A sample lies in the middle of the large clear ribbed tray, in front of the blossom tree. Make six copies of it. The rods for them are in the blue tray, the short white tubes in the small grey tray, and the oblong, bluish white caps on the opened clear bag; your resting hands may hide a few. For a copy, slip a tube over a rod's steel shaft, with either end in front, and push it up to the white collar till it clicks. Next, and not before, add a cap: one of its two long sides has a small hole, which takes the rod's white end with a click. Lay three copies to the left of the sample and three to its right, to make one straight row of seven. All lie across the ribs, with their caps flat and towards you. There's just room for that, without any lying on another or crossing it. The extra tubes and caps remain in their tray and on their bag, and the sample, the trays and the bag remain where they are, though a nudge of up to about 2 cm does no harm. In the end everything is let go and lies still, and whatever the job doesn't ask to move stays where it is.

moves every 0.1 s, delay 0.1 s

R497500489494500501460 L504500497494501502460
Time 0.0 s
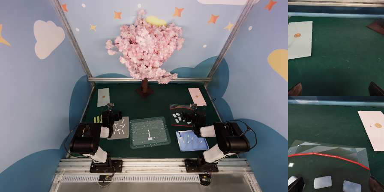C550 R589709379497547588600500504096 L438705380501539592600497500097

R493499478488500501460 L507500493488502503460
R488496458478501502460 L514497488477504506460
R483496442470502503460 L519493486470505509460
R482502431461504503465 L520498479462507511468
R484509424455505502484 L518510468454507512487
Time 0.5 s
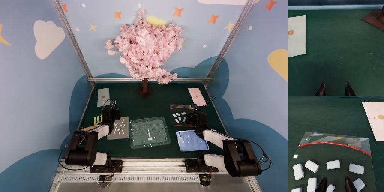C550 R584703369494559581600503505023 L443700379504554584600500495024

R487516416450507500500 L515520459449508512500
R489517409449508499500 L514520454448509512500
R491513407450509498500 L514521452448511511500
R492507407452510497500 L515519450448512510500
R494505416457510496500 L513518452453511508500
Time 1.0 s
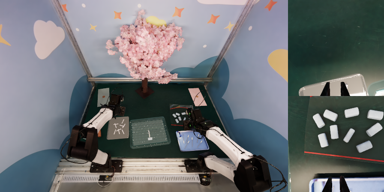C550 R575703347493588547600507501014 L452699375504586552599505484017

R496506423461510495500 L511516456458511506500
R499509439468509496500 L506515461465509504500
R500510454474508497500 L502512470472508502500
R501512472484506498500 L501513477481506501500
R501514483491504499500 L501516483488504500500
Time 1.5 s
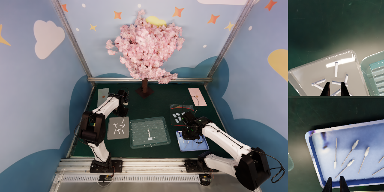C550 R571707323499600505600502490014 L456706366500600507596502471017

R501513488495502499500 L500514488492503500500
R502512490495501499500 L500513490494502500500
R501507493496500500500 L500511491495501500500
R501503494 L500508492496501500500
R502502493 L500506493496501500500
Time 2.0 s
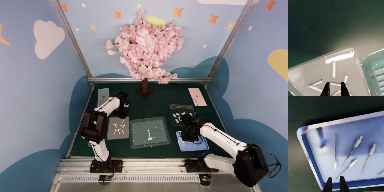C550 R571711321499600501599501488014 L456709364500600502595501469017

R502502492497500499500 L500504493496501500500
R503502492497500499500 L500504492496501500500
R503502492497500499500 L500504492496501500500
R503501493497500499500 L500504493496501500500
R502500494 L499503494496501501500
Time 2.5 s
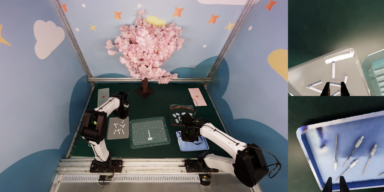C550 R571711321499600501599502488014 L456709364500600502595500469017

R502499495 L499502495497501501500
R501500496 L499500496
R501499498
hold
hold
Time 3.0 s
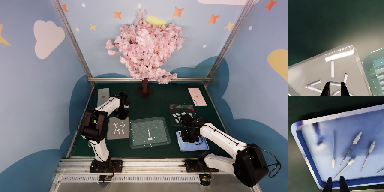C550 R572711320500600498599500488014 L456711362500600499595500468017

hold
L500499502
L500499502
L501499502
L501499502
L500499502
L500499502
L500499502
R498503502 L499503504
R496506503500501500500 L499507505
R495508503 L498510506
R495510503 L497512507
R496510503 L497511506
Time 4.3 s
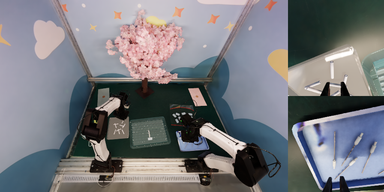C550 R571712320500600499599500487014 L456712363500600498594500467017

R497510503 L498512504
R497511502 L498512503
R498511501 L497513501
R498508501 L497512499
R498506502 L497510498
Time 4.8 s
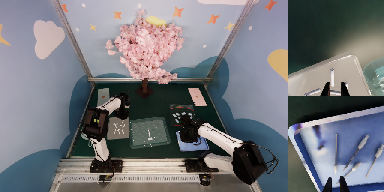C550 R571715320499600498599500487014 L457714364500600500594500467017

R498504502 L497507499
R498504501 L497507499
R499504500 L497507498
R499504500 L497506498
R499503500 L497504499
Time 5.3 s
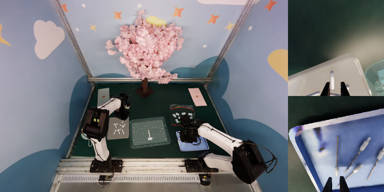C550 R570715320499600499599501487014 L456716364500600499594500467017

L498501501
hold
hold
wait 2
R501504501 L499504500
R501507502 L498506501
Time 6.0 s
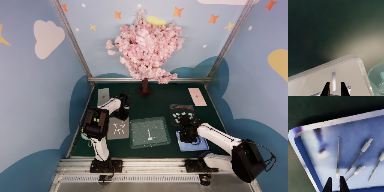C550 R570716320499600498599501487014 L456716364500600499594500467017

R502507503 L497507501
R501506503 L498507501
R500506503 L499507501
R501508502 L500508501
R501509501 L500509500
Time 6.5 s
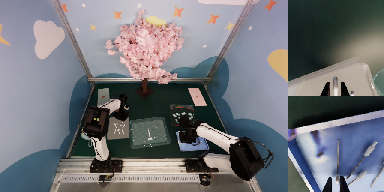C550 R570719320500600498599500487014 L455719364500600498594499467017

R501506502 L500507500
R500502503 L500504501
R500502502 L500504500
R500502502 L500504500
R501502502 L500504499
R501502502 L500504499
R501502501 L500504499
R501502501 L500504500
R501502501 L500504500
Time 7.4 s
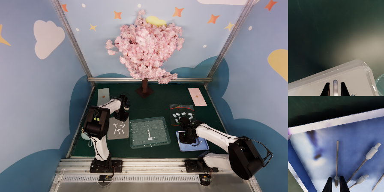C550 R570720320500600497599500487014 L455720364500600498594499467017

R501502501 L500503500
R501502501 L500504500
R501502501 L500503500
R501502501 L500503499
R501502501 L500503500
R501502501 L500498500
R501503501 L500494500
R501504501 L500491500
R501504501 L500490500
R501505501 L501490501
R501506501 L501490501
R501506501 L501493501
R501506501 L501496502
R501506501 L501497502
R501506501 L501498502
R501506501 L501500501
R501506501
R501506501
R501506501
R501506501
R501506501
R501506501
R501506501
R501506501
R501506501
R501506501
R501506501
R501506501
R501506501
R501498501
R501489501
R501490501
R500490503
R500493503
R500496503
R500497503
R500499503
R500500503
R500500503
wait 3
R501500501501501500492 L500500500500499500488
R500500500501501500492 L500500500500499500488
L500500499500499500495
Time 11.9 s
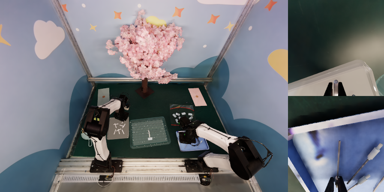C550 R570720320498600497599501488006 L455720364500600499594500467007

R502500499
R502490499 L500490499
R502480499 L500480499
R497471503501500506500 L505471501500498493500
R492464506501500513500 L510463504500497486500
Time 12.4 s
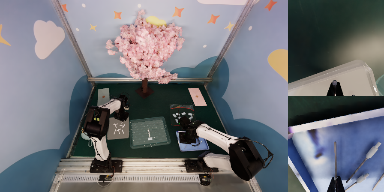C550 R570719320498600498599501487004 L455720363500600498595499468004

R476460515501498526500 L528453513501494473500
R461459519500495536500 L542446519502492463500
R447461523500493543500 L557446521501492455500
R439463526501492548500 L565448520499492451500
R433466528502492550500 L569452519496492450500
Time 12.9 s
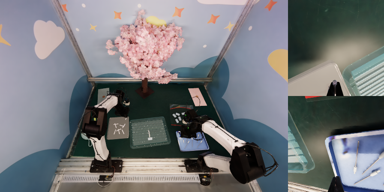C550 R563709327468595499594532485002 L465709368533594498592468476004

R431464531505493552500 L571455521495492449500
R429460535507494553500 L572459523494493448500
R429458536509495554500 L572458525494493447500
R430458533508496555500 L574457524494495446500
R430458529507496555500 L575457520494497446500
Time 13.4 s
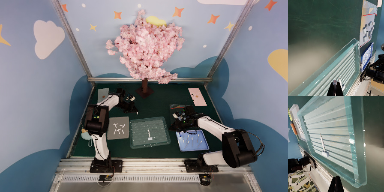C550 R541704339422563500562577488002 L487699375579562499561421492004

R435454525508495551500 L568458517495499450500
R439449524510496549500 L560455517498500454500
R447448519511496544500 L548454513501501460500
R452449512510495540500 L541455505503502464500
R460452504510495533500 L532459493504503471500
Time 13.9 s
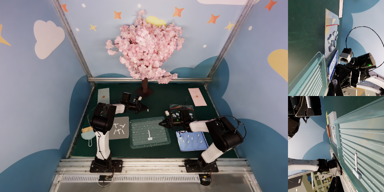C550 R524701347404526504526596488002 L506697379597523502523403507004

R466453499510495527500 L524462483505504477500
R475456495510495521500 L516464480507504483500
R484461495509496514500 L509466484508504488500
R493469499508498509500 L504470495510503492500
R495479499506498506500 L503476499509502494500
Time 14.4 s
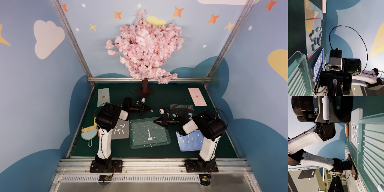C550 R514693348400505502504600492002 L512692375600504501504401510004

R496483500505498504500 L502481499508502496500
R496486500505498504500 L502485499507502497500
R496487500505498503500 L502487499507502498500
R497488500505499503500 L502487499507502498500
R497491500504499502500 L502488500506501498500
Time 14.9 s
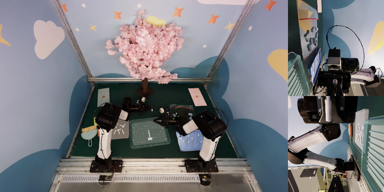C550 R514690348400502502501600494002 L512690374600502500502400508004

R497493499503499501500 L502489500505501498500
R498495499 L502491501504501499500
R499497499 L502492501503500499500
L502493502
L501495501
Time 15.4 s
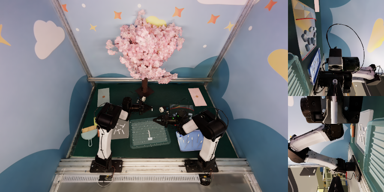C550 R513689348400500501500600496002 L512689374600501499501400504004

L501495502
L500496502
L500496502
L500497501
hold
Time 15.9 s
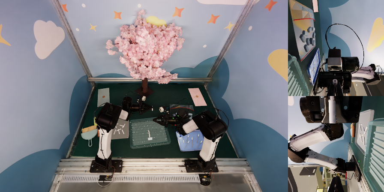C550 R513688348400500501500600497002 L513687374600500499500400503004

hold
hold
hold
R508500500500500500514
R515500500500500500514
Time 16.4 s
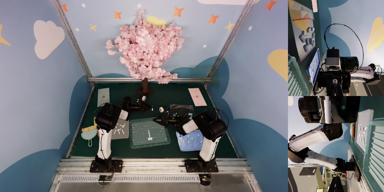C550 R513688348400500501500600497005 L513687374600500499500400503004

R525502498499500493508
R534505497497501486500
R549512491494501474500
R560525484490501463500
R571541478484502454500
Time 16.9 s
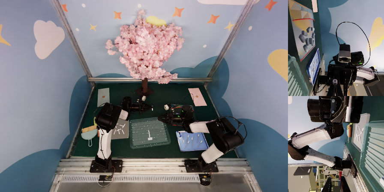C550 R522683349401510503510599503015 L513687374600500499500400503004

R585549470480503445500
R599549460479504438500
R611545450480504431500
R618544440480503427500
R622545432478503424500
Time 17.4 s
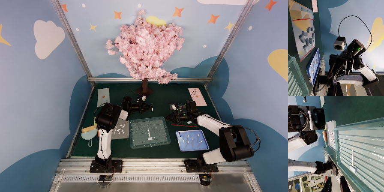C550 R536691352409540510539592494015 L513687374600500499500400503004

R621547426476503425500
R612547428476504430500
R591544440479504442500
R575541454483505452500
R557537465487505462500
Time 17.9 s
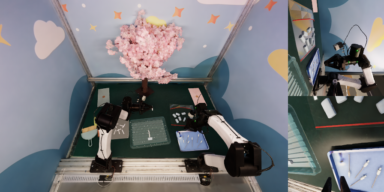C550 R572701337463593508590538480015 L513687374600500499500400503004

R543531474490505470500
R528527483493505480500
R518526489495505488500
R512523492496504493500
R509520492495504495500
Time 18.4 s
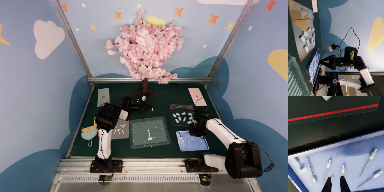C550 R585712330495600503597505476015 L513687374600500499500400503004

R507515492495504496500
R506511491495504496500
R506510490494503497500
R505509489494503497500
R505509488493503497500
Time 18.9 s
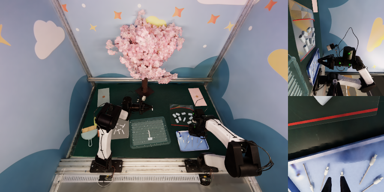C550 R586714331497600504597504475015 L513687374600500499500400503004

R505509487493503497500
R504508488494502498500
R503505491496502498500
R502502494497501499500
R501501497
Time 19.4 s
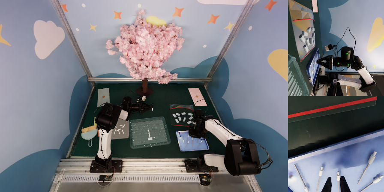C550 R587716329499600500596501473015 L513687374600500499500400503004

R500500498
hold
hold
hold
hold
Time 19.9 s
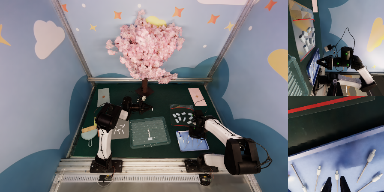C550 R587717328499600498596500472015 L513687374600500499500400503004

hold
R486496496501497500500
R474493491501494500500
R468491488501493501500
R473493488501496501500
R478496490500498501500
R481498492500499501500
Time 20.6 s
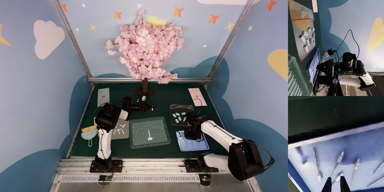C550 R578715325500600498598500482015 L513687374600500499500400503004

R484498494500499501500
R487498495
R489498496501500501500
R490498497
R493498499
